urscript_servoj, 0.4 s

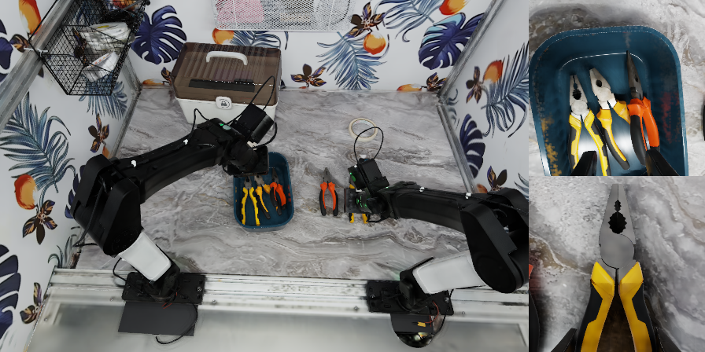R joints 28 80 30 -14 13 25, 265 -206 16, 48 1 -88, 0 -100 0, 52. L joints -38 88 68 -46 -4 -40, 289 87 134, 35 -19 -92, 0 -98 21, 33. Camera -183 35 834, 54 3 -84, 4 -100 -1
servoj([0.4953, 1.3960, 0.5199, -0.2424, 0.2260, 0.4360]) # right
rq_move(113) # right
servoj([-0.6654, 1.5418, 1.1936, -0.8048, -0.0667, -0.7027]) # left
rq_move(165) # left

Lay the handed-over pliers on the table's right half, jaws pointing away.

servoj([0.4918, 1.3799, 0.5309, -0.2679, 0.2222, 0.4353]) # right
rq_move(225) # right
servoj([-0.6655, 1.5421, 1.1919, -0.8007, -0.0681, -0.7040]) # left
rq_move(168) # left
